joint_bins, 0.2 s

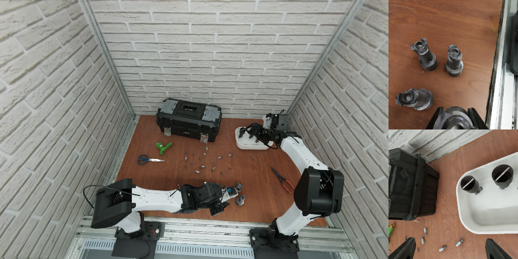R joints 0 99 79 -26 -22 26, 473 -248 191, 64 36 -67, -10 -83 -55, 80. L joints -72 88 45 1 0 0, 125 -88 109, 22 -72 -66, -95 -30 0, 24. Camera -93 37 870, 64 5 -77, 6 -100 -1

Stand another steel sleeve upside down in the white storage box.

135 115 106 148 119 158 219 139 119 129 143 133 90 0
